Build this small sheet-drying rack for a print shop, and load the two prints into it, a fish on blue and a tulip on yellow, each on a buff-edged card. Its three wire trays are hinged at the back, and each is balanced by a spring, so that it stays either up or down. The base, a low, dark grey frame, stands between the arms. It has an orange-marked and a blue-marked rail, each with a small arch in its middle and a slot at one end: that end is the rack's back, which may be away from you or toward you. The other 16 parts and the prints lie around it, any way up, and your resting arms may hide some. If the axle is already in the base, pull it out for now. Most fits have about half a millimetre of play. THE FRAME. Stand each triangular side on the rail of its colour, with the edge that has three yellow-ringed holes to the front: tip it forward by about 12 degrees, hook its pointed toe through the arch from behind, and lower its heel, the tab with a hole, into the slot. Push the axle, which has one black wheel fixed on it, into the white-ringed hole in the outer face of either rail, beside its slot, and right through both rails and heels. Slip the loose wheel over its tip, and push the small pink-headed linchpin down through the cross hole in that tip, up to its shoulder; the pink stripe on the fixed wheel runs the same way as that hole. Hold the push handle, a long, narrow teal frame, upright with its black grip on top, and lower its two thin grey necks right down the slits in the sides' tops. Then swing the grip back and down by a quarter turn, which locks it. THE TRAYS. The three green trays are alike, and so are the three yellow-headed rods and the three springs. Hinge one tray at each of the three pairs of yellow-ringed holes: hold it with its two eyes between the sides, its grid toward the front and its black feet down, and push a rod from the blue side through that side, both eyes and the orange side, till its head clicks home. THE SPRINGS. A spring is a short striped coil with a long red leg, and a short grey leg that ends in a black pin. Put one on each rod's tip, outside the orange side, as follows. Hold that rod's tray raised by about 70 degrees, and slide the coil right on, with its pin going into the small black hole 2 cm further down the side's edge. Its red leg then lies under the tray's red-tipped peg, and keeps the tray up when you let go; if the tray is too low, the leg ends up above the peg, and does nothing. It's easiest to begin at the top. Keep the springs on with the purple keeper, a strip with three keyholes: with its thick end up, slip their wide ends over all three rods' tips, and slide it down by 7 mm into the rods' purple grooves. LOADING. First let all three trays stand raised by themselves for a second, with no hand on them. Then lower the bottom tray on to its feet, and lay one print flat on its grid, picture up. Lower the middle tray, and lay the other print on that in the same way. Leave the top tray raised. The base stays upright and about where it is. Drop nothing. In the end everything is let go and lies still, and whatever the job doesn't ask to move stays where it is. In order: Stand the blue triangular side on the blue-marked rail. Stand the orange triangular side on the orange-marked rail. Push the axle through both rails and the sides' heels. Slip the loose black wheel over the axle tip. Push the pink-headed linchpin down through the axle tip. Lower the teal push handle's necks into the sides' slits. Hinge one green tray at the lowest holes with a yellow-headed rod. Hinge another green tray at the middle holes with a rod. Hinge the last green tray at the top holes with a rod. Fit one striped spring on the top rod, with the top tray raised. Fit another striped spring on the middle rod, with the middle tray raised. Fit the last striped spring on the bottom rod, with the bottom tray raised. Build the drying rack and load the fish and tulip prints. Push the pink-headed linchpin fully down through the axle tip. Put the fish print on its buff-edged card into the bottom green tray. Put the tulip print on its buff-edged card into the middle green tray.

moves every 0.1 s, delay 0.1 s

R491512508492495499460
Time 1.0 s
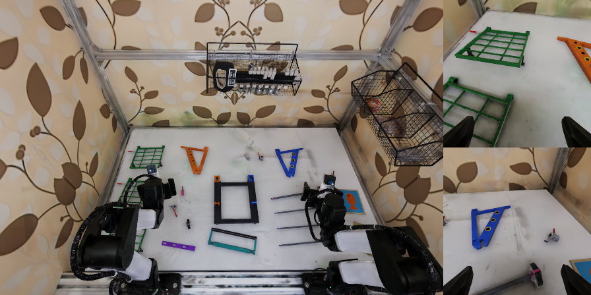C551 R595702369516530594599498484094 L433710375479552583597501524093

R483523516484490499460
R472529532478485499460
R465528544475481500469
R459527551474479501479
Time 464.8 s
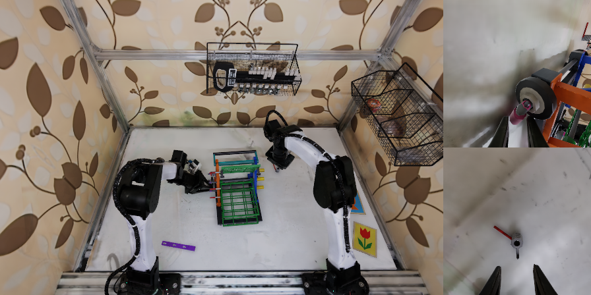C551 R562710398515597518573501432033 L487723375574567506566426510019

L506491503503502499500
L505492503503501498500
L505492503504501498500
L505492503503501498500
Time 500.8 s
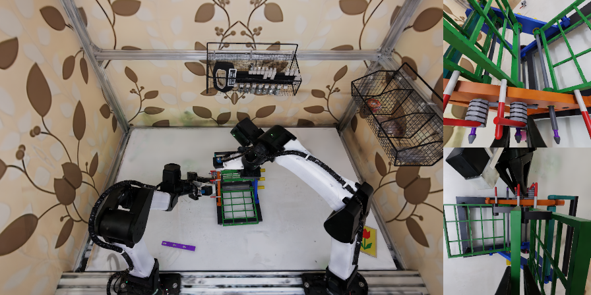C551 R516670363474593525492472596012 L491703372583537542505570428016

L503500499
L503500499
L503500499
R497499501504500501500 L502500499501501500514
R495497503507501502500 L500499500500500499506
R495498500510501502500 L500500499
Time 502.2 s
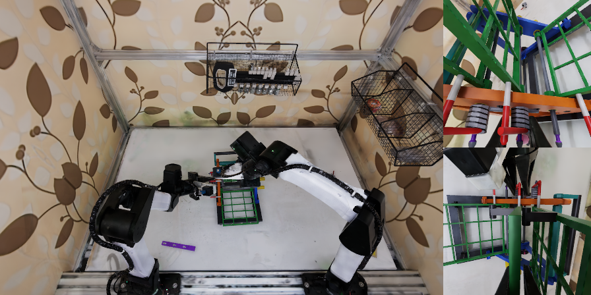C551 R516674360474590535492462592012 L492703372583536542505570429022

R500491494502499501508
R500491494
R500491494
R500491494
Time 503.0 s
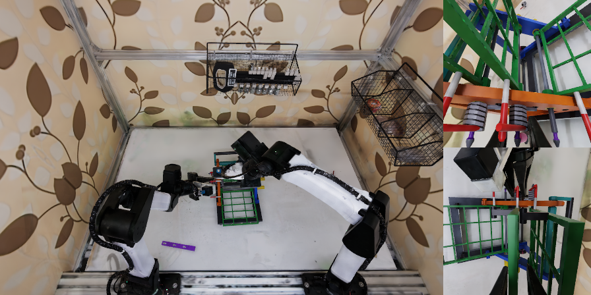C551 R516671359472588537492459591019 L492703372583537542505570428022

R501504499
R501503499
R501502499
R501502499
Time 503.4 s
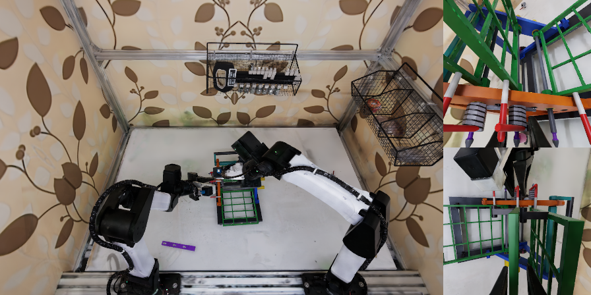C551 R516672359473589537492460591019 L492703372583537542505569428022

R501502499
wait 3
R506496492497500499500 L497499495500502501500
R512491484495499497500 L494499491499503501500
R515478470491497499500 L487497488500504501500
R515463460489495504500 L483496486500504500500
R517450445486492511500 L480498486499503500500
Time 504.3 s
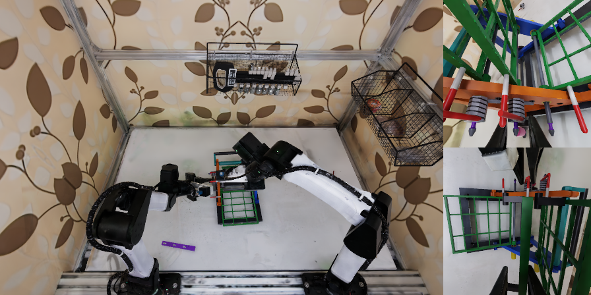C551 R520669354476592531490466593019 L488702370583537541504569428022

R520448432482490515500 L480499486499503500500
R523450426481489516500 L480497488499503500500
R524453426481488517500 L480495489498503500500
R526461448486491515500 L481493491499503500500
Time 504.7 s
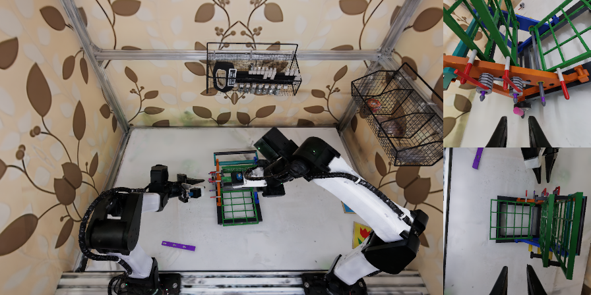C551 R529651332458590514485478596019 L479701368583538541505568427022

R529468470491495514500 L482490494
R528489518500504508514 L485487500502502500500
R525507553506510502514 L488486503503501500500
R525524570507512496508 L494490502503501500500
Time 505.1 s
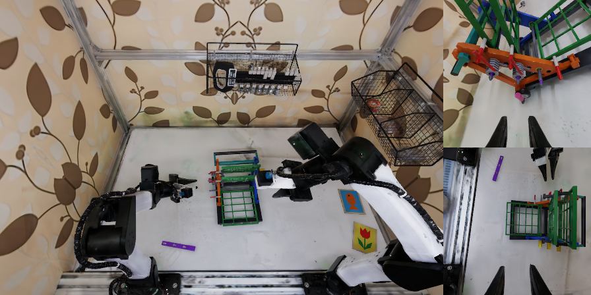C551 R540646334453586516493478597032 L474699368583538542506568427022

R526531575506512494500 L498492503
R533533573506512493500 L501493503
R539532570506512493500 L501493503
R546532564506512492500 L501494502
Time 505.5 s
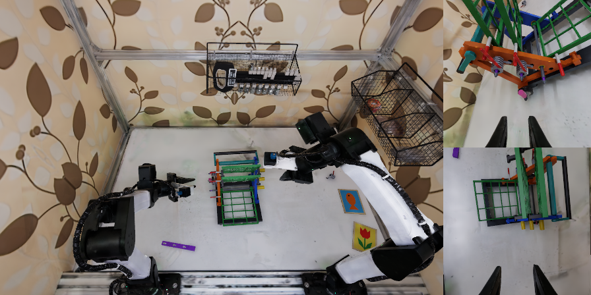C551 R552658357465590527510475596033 L473698368583537542505569428022

R550532560505511492500 L501495501
R555534554504511492500 L501495502
R559535551503511492500 L501495502
R563536544502511491500 L501495502
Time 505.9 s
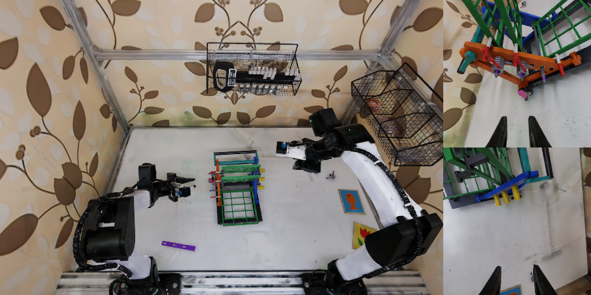C551 R568667370476591533521472594033 L473698368583537542505569428022

R566537540502511491500 L501497501
R571539531500513489500
R575540525498514488500
R577545519492518483500
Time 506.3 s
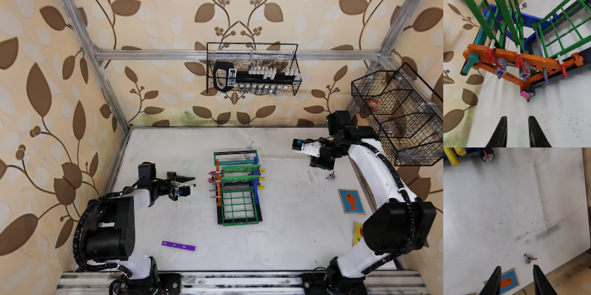C551 R590678379490594534534471590033 L473697368583537541505570428022

R579550514487521479500
R569556515482521472500
R561556517479522466500
R547548521482518466500
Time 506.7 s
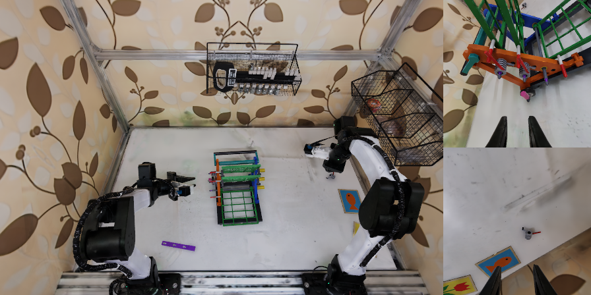C551 R611696384519597516545477586033 L473697368583537541505570428022

R537542519485514468500
R521534513488507477500
R512529511490504485500
R507517505493502492500
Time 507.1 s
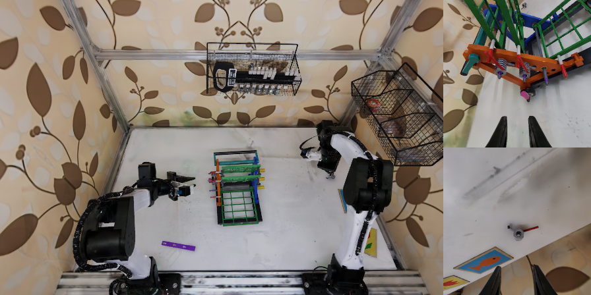C551 R617709391543590502547476585033 L473697368583537541505570428022

R505509502495501495500
R504503498496501497500
R503502498497500497500
R503503497496500498500
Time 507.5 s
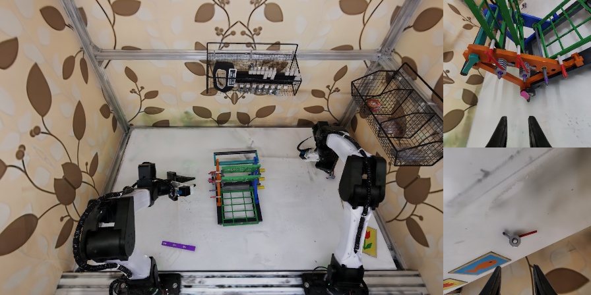C551 R618710392545589501547475584033 L473697368583537541505570428022

R502504497496500498500
R502504497496500499500
R501505498
R500503498
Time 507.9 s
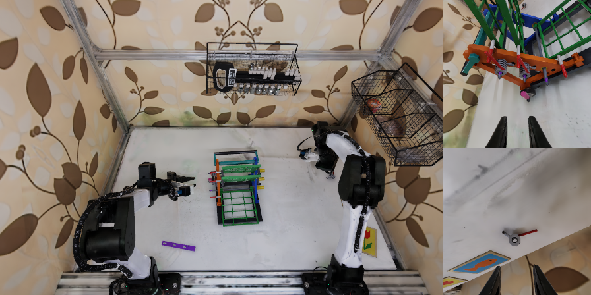C551 R619711392547588499547477585033 L473697368583537541505570429022

hold
hold
hold
hold
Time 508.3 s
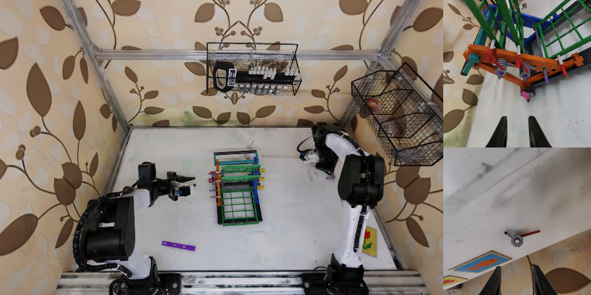C551 R619711391547588498547477585033 L473697368583537541505570429022

R504507506504500501500
R509514511508501503500
R513523508507501503500
R516529502504501503500
R516527496501501503500
R512524494498501503500
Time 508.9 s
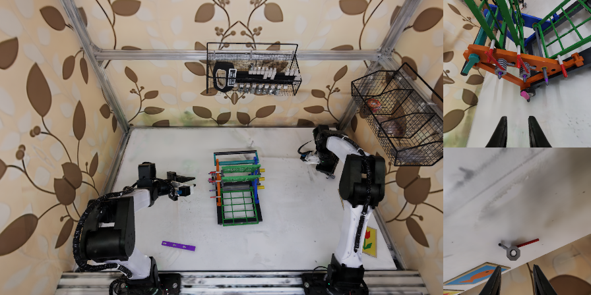C551 R622717392546589501549474583033 L473697368583537541505570429022

R506518495498500503500
R502513497499500503500
R502509497
R502508497
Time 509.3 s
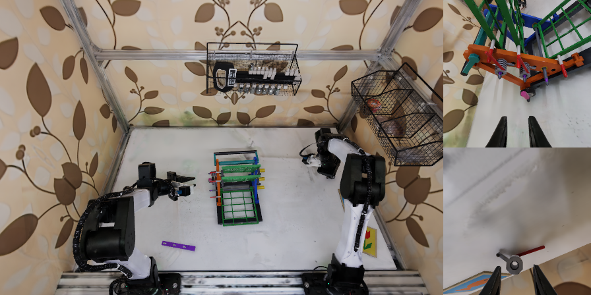C551 R623720392546589499549475584033 L473697368583537541505570429022

R502508496
R501507496
R501505497
R501503499
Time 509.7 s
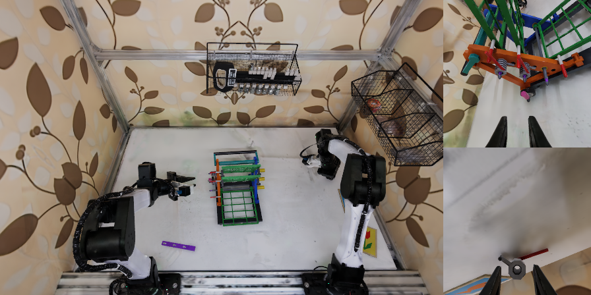C551 R624722391545589499550476584033 L473697368583537541505570429022

hold
hold
hold
hold
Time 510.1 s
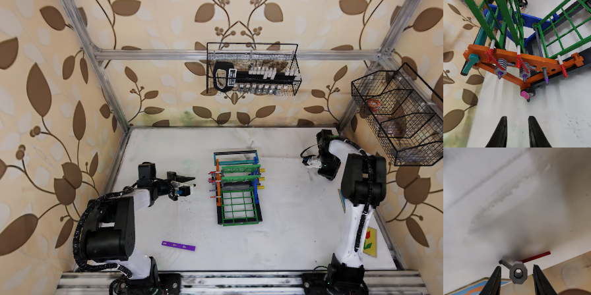C551 R624722391544590499550477584033 L473697368583537541505570429022

hold
R500499500500500500467
R500499500500500500467
R500499500500500500484
R500501500500500500484
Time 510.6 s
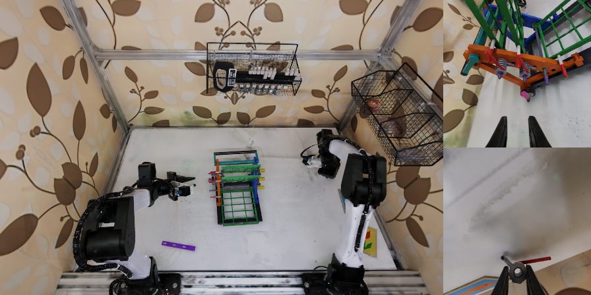C551 R624722391544590499549477584017 L473697368583537541505570429022

R500501500500500500484
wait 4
R497493500500501502490 L493502502488490500500
R495485500501502503490 L487505504476481500500
R478479515513505512490 L480500506467471499500
R463473530525508520490 L474498508462464498500
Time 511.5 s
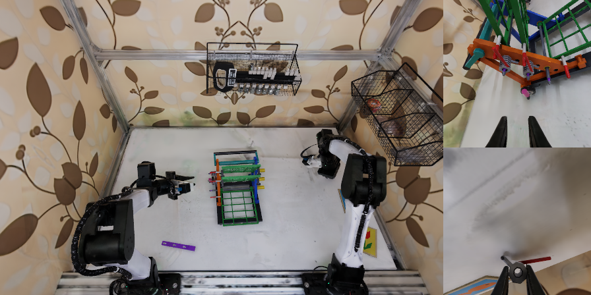C551 R622722391541591499551478583017 L471695370579541546514560422022

R444465541537510529490 L469492505461459497500
R431459546544511536490 L465490502462456496500
R419454545546508541490 L462487497464454494500
R414451547547505544490 L461486493466452493500
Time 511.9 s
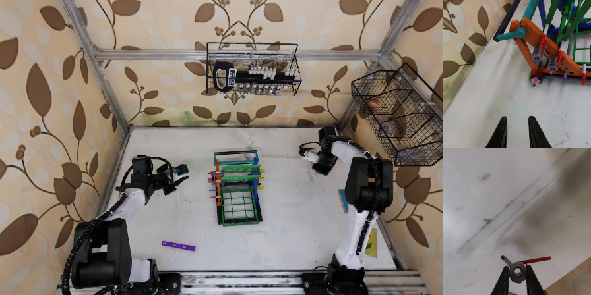C551 R607717397515596524567472569017 L464687372562553558547535419022

R413455539544500546490 L459485488470451491500
R413458532543497547490 L458484484473450491500
R417464514537493545490 L457482479477451490500
R421465500533490543490 L457479477481452490500
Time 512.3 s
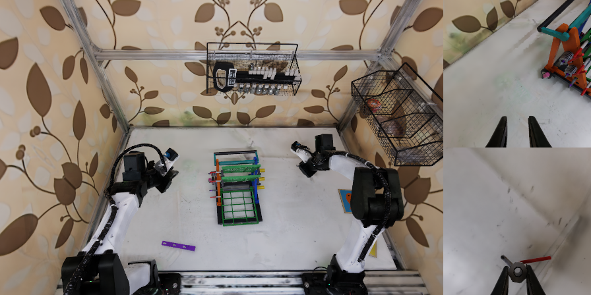C551 R584717397478584550578485561017 L454677368539561568581513442022

R439473495527491533490 L461479476486457490500
R456480495521492523490 L465480477490462491500
R475492501514495513490 L474483482495472494500
R486503503508497506490 L480483488499481497500
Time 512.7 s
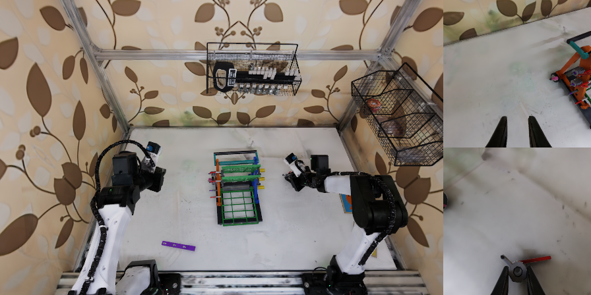C551 R571722388456571556577498563017 L446666361521563575596500473022

R490498508506498503490 L486491494499488500500
R491496508505498503490 L489498499498493501500
R492494506504499503490 L491502501498495502500
R492494505503499502490 L492504502498496502500
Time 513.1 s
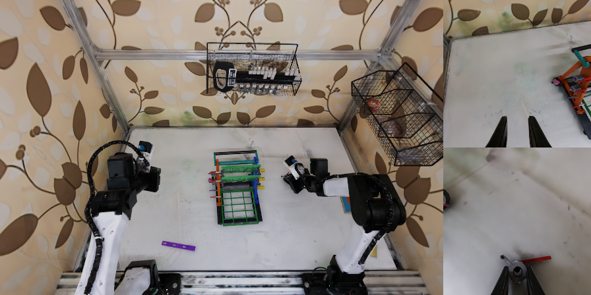C551 R571723389455569557577497563017 L445663359517562576598498480022

R492494505503499502490 L492503502499496503500
R492494505503498502490 L492503503499497503500
R493494505503499502490 L494502502499497503500
R495494505503499502490 L496502502
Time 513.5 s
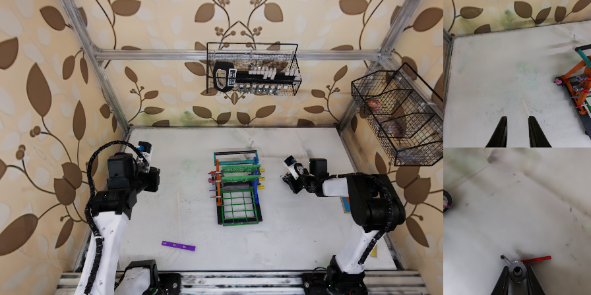C551 R570723389455568558577497564017 L443664359514563576598499483022

R497494504503499502490 L498500501
R498495504
R499496503
R500498502
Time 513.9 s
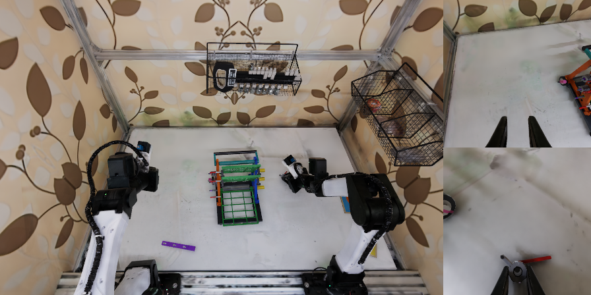C551 R569721390453566559576497564017 L442664360512564576599500484022

hold
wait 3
R501501501
R501503501
R501505501
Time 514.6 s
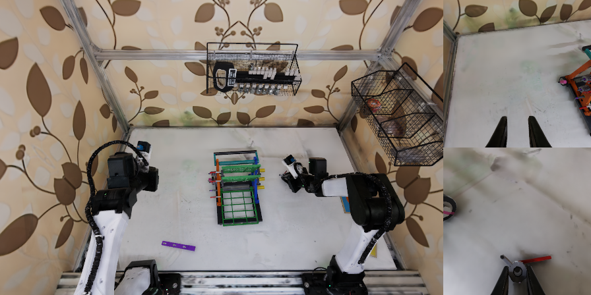C551 R569722390453566559576497565017 L442664360512564576599500484022

R501506501
R501506501
R501507500
R501510498
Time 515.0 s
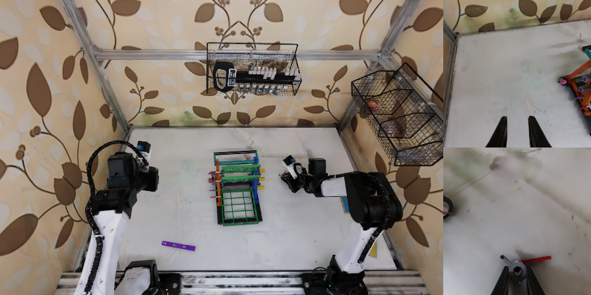C551 R568723391452564560576497565017 L442664360512564576599500484022

R502512496
R502512495497501499490
R503512493496501498490
R503512492495501498490
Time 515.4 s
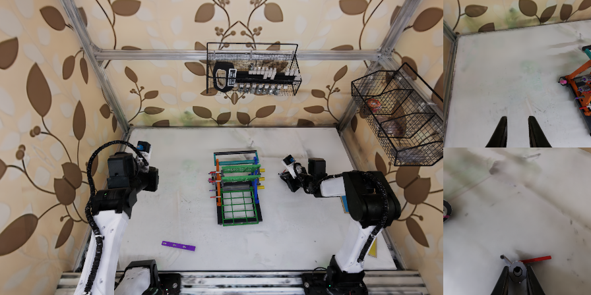C551 R568723392451563561576496565017 L442664360512564576599500484022

R503513492495502498490
R503512492495502498490
R503512492495502498490
R503512492495501498490
R503512492495501498490
R500500500500500500490
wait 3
R500500500500500500517
R500500500500500500517
R500500500500500500515
R499495503
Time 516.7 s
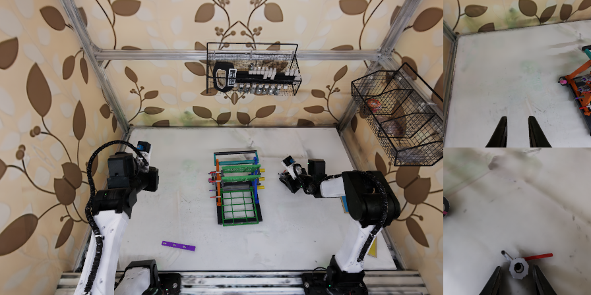C551 R568724391452564560576496565033 L442664360512564576599500484022

R499495502
R499495502
R499495502
R499495502
R499496502
R499496502
R499496502
R499496502
R499496502
R499496502
R499496502
R499496502
R499496502
R499496502
R500496502
R500497502
R500497502
R500497502
R500497502
R500497502
R500497502
R500497502
R500497502
R500498502
R500498501
hold
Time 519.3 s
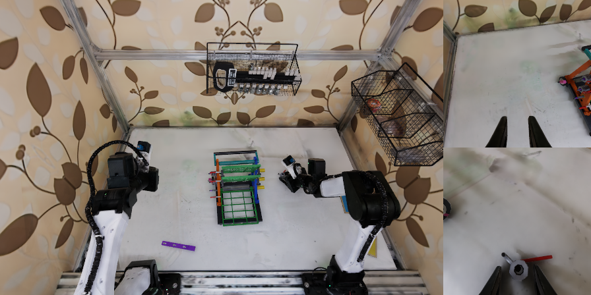C551 R568723392451563560576496565033 L442664360512564576599500484022

hold
hold
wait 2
R503499491498499500500
R507496483495498500500
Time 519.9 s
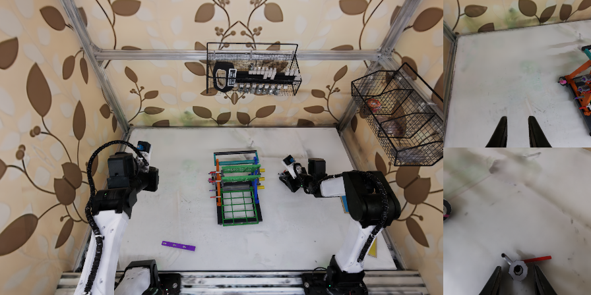C551 R568723392451563561576496565033 L442664360512564576599500484022

R514493469491498498500
R521495456487499496500
R521507460479496486500
R517519469472491478500
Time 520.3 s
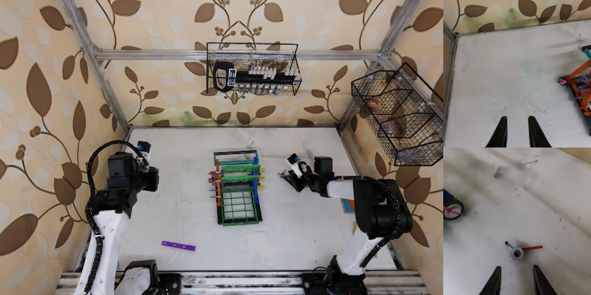C551 R573714386453566559575494566033 L442664360512564576599500484022

R510525483468486470500
R507526489467482467500
R502527481464478465500
R504525472462475465500
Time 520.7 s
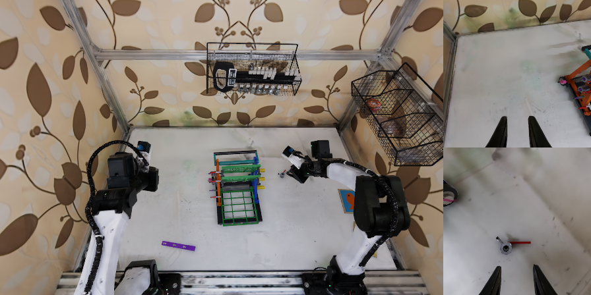C551 R573712393467585540561487578033 L442664360512564576599500484022

R505516468464474466500
R507508466465473468500
R506506467469476472500
R506505469473478476500
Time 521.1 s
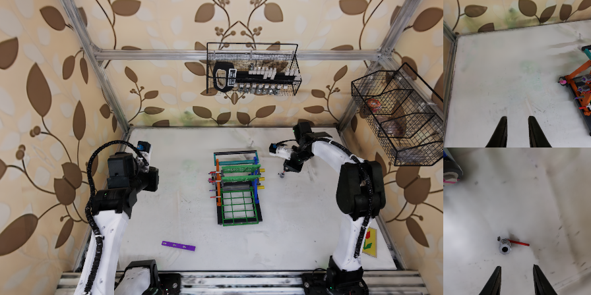C551 R570708395486597518536488592033 L442664360512564576599500484022

R504508475479484482500
R501508484485489487500
R503512486488494491500
R505515484488496493500
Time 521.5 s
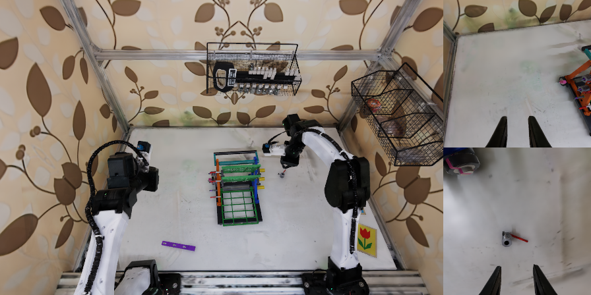C551 R567704396495599512523490597033 L442664360512564576599500484022

R508518481488498494500
R508519482488499494500
R507519483489499495500
R507518484490499495500
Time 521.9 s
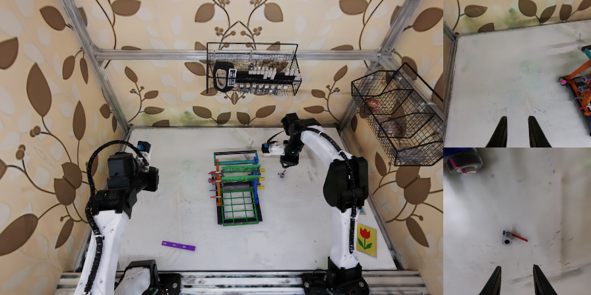C551 R568705395496599510522491597033 L442664360512564576599500484022

R506515486491499496500
R504510489494499497500
R502505492496500498500
R501502496
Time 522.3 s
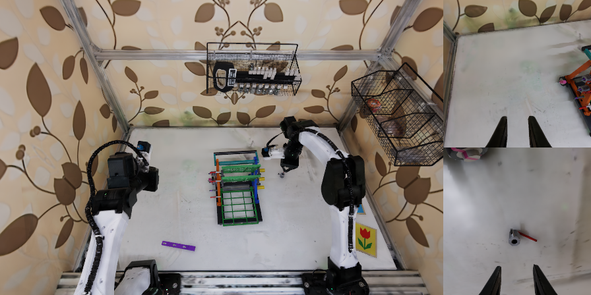C551 R569708392500600503521497598033 L442664360512564576599500484022

R500502497
R500501499
R499501499
hold
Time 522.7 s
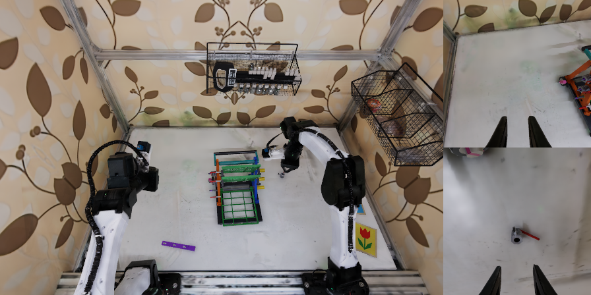C551 R569709391501600502521498598033 L442664360512564576599500484022

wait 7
R499509505
R499519509501500499500
R498529510
R498535510501500498500
R499529505500500499500
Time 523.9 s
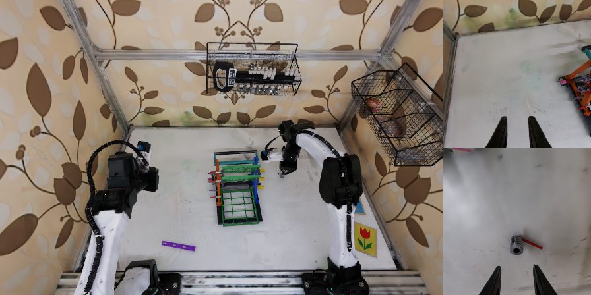C551 R569717392502600499521500598033 L442664360512564576599500484022

R501522502499500499500
R501511501
R501504503
R501500504
